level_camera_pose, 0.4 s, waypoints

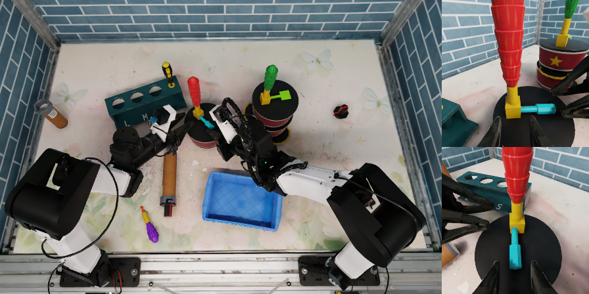R -22 746 355, -63 42 65, 72 0 70, 33. L -103 738 376, 72 13 68, 68 0 -73, 32. Camera 845, -1 93 37, 100 1 0
R495687339437542565572500570033 L474685344572513568568500427032

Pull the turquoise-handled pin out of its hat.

R493689341436542565571500570032 L478687348570513570571501429031
